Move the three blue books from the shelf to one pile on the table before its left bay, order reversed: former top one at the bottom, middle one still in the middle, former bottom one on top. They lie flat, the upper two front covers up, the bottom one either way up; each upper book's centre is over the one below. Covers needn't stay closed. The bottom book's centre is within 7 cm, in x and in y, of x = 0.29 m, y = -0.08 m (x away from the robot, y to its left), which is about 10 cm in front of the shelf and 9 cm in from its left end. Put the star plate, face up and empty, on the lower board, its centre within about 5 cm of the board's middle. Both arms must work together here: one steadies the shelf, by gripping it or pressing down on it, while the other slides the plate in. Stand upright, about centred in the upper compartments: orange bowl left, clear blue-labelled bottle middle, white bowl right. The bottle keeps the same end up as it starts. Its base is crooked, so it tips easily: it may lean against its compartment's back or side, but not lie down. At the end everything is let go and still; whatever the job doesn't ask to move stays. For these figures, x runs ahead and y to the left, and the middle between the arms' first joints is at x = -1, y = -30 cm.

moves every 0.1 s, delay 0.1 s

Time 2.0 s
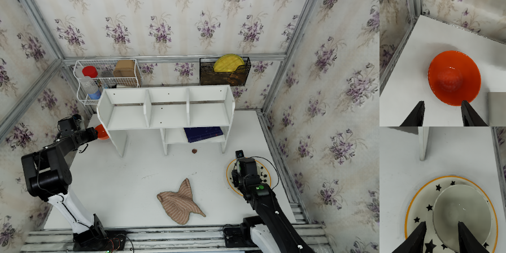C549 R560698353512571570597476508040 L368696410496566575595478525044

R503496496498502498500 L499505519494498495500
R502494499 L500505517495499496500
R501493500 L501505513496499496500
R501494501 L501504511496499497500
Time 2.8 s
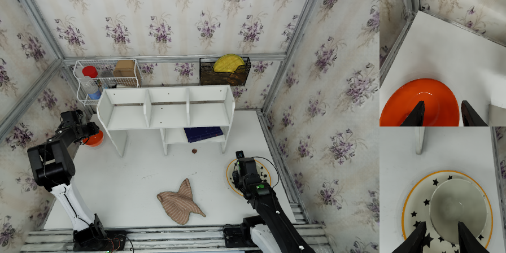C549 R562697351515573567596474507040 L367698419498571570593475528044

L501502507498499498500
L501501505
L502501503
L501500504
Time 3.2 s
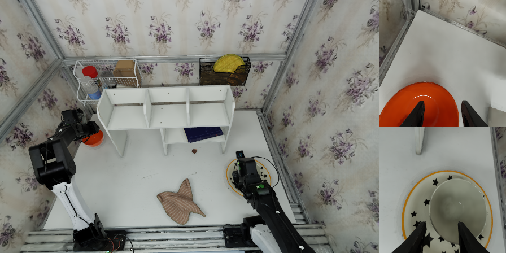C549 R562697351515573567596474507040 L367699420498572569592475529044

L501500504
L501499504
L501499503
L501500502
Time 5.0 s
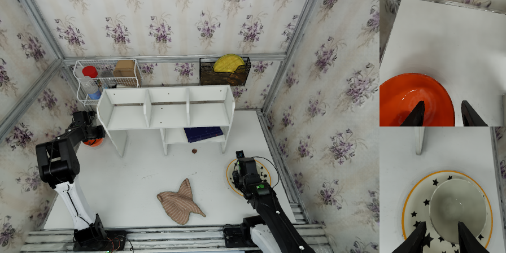C549 R561697351515572567596474506040 L373705417492578562599498516044

R492524525501496500500 L505487494502512524500
R492532521500496500500 L503495493502511522500
R495522512502497500500 L500496495502507516500
R497516507503498500500 L497499497503504511500
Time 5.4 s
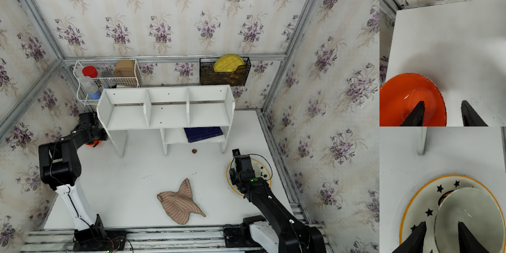C549 R560704357514574566596474509040 L377706416484577562598517504044

R498515504503498500500 L496497501505503507500
R498521499 L497500501505502505500
R499520497 L498501500503502504500
R499513497 L498503499503501503500
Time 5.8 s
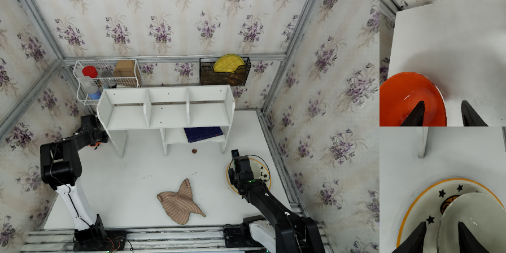C549 R559707360513572568596474508040 L376708415482575564597523502044

R499509497 L498505499502501502500
R499509496 L499510498
R500510494497498499500 L499512497
R500511493497498499500 L500515497
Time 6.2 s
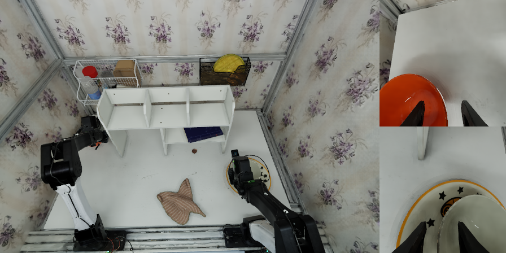C549 R559707361513571570596474508040 L376708416481573566597523502044

R500510494497499499500 L500516496
R500508496 L500513496
R500503498 L500509496
L500506497
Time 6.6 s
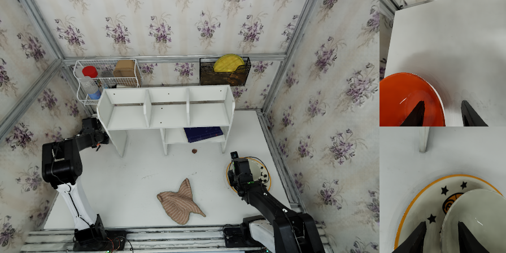C549 R559710359513572568596474510040 L376711416481573565597523502044

R500500500500500500492 L500505497500501502492
R500500500500500500492 L500506496500501502492
R500500500500500500484 L500505496500501501484
R500500499500500500484 L500502498500501501484
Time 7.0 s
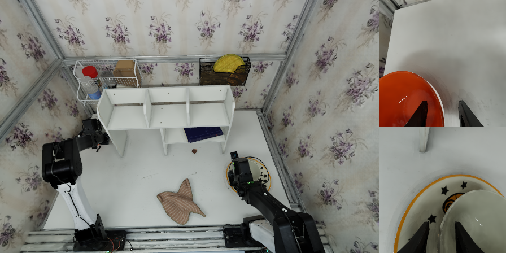C549 R559710359513572568596474510032 L376711416481573565597524502037

R500500500500500500484 L499499500500501501484
R500500500500500500488 L499499500500500500485
R500499500500500500490 L500499500500500500488
R500500499500500500492 L500499500500500500491
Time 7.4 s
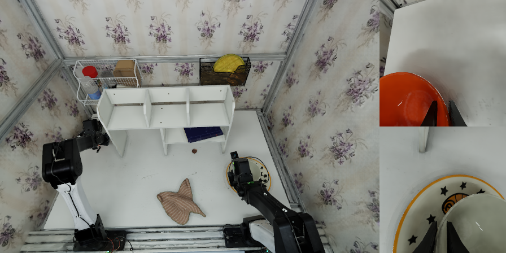C549 R559710359513572568596473510011 L375712415479573566597526502011

R499501499499500501495 L501501498499500499492
R499501499499500501495 L503503497498500498493
R499502499 L503503497498500498495
L503502497499500498495
L502503497
R499501499 L502502497
L502502497
L502502498
L503502498
L503503498
L502502498
L502502498
L502502498
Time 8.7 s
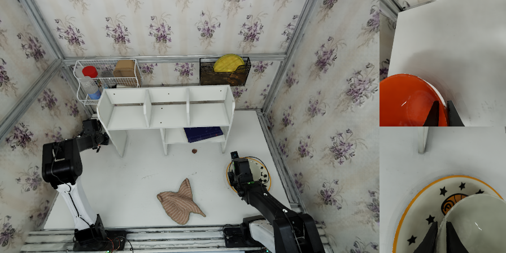C549 R559710359514572568596473509010 L375711416478572566596527502008

L502502498
L502503498
L501503498
L501503498
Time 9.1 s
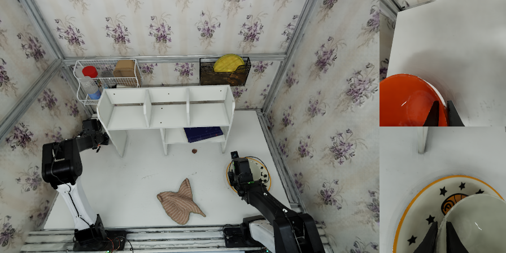C549 R559709359514572568596473509010 L375711416479572566596526502008

R499479499 L501481488
R498456499 L501459478
R492439501501497500491 L502444463499501501492
R487430505503495498491 L499429460504502504492
R480437504502493497492 L495423459508502506492
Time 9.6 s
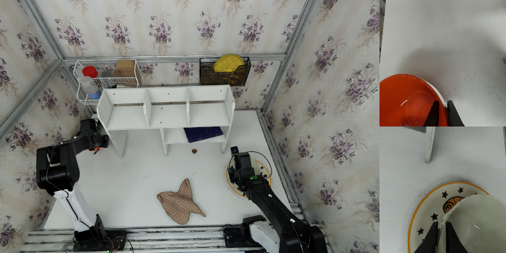C549 R556698359509573568596477513009 L380706405486579560598519498008

R475445502500492496492 L493426457509502508492
R474448502500493496492 L494433455508503509492
R475447505501493496492 L496438453507504509492
R477444507503494496492 L496439452506505509492
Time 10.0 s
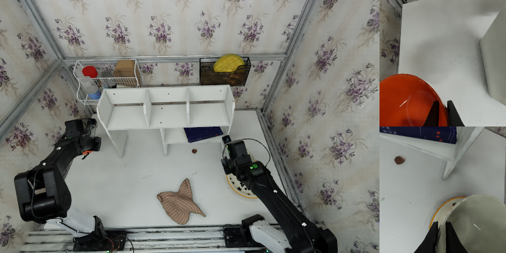C549 R544680360499575567594478526009 L382688387488577562598517498008

R478442508504494496492 L497438452506505509492
R477442508505494496492 L504438455506507509492
R476442508505494496492 L512439456505508509492
R476443508505494496492 L525438466505511509492
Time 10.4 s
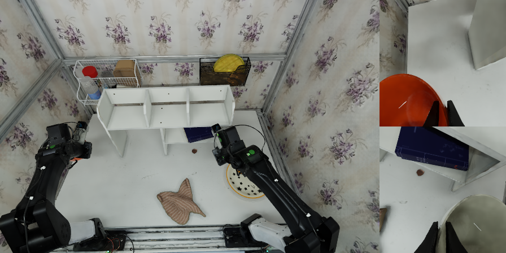C549 R532664362491575566590478537009 L385674369491577563598516494008

R476443509505493497492 L533434475507512510492
R481449509505495497492 L537440489508512510492
R485456509505495497492 L535449497507510510492
R487462508504495496492 L528456502507507509492
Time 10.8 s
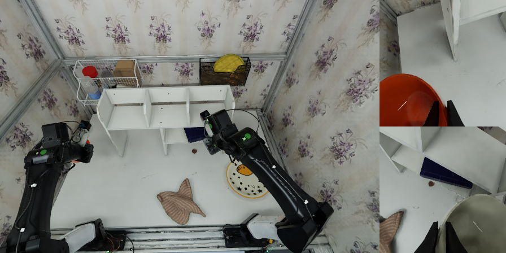C549 R522648363485575565587478545009 L399660359500577564597516480008

R492471507504497497492 L513463506508502509492
R492473514505496497492 L512462510510501508493
R491474521505496497492 L516461512510501508493
R488470528506495498492 L524456514511503508493
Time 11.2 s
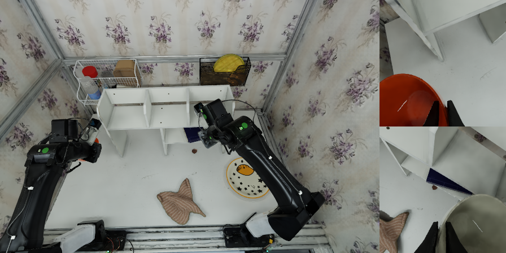C549 R517641365483576563584478549009 L410655357505579561594516471008

R491474525507496498492 L516458515512501507493
R497481528506497498492 L514459515513500506493
R501485533506498498492 L516460514512500506493
R501486543507499498492 L525456515513502506493
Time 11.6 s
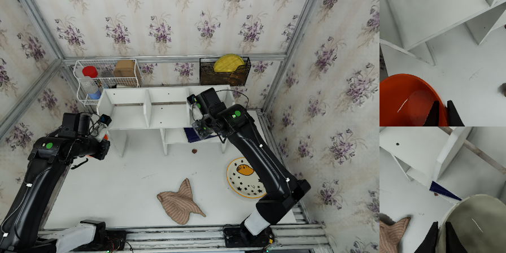C549 R512636371480576562582478553009 L421649357509580560592517464008

R502488537507499498492 L519459516513501505493
R503489537507499498492 L517460519514500504493
R504488539508499499492 L519460522513500504493
R505488546508500499492 L527457525514502504493
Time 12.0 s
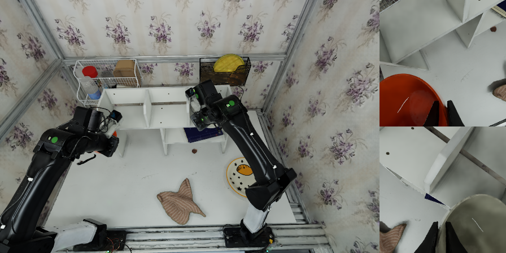C549 R510637381480577561581478554009 L431644357513580559589517457008

R505490538508500499492 L521460524514502503493
R504491539508499499492 L511466534514500503493
R504491540508499499492 L506469544513499503493
R504488548509499499492 L508469555514499502493
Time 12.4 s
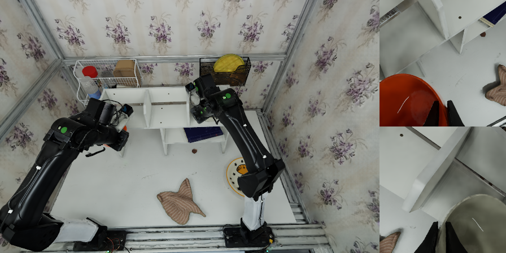C549 R510639391480577560582479554009 L440639361516580558586518452008

R506490539508500498492 L505471547514500502493
R507501528506500497492 L500474548515500502493
R508509519506500497492 L496473552516500502493
R507513520507500498492 L495473561516500502493
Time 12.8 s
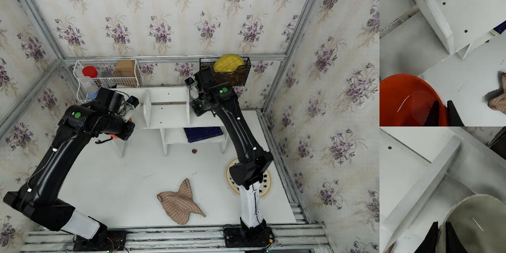C549 R509641400480577560582479554009 L443640371515581556586517453008

R508501521510500500492 L496474555516501502493
R507490519512501501492 L497475555516502502493
R507497516510501501492 L497474556517502502493
R507503513509501500492 L496472563518502502493
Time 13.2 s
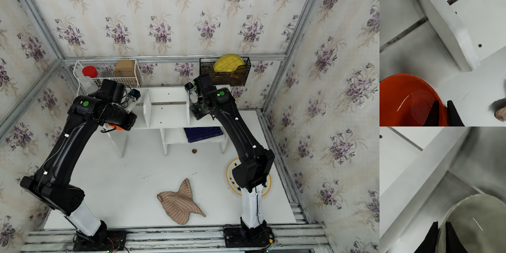C549 R509647402480577561581477554009 L442641383515582556587517453008

R508504511507501499492 L496475554517501503493
R507504512505501499492 L496485545516501504493
R507504512503501498492 L496491535515501504493
R507504511502501498492 L496493533516501503493
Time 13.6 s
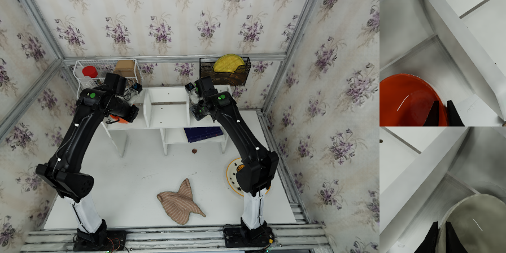C549 R509647403479574564581476554009 L442643393515581556587517453008

R508504510502501498492 L495492532516501503493
R508504510502501498492 L495484531518501503493
R507504510502501498492 L494481526517500502492
R506504507 L494484522515500503493
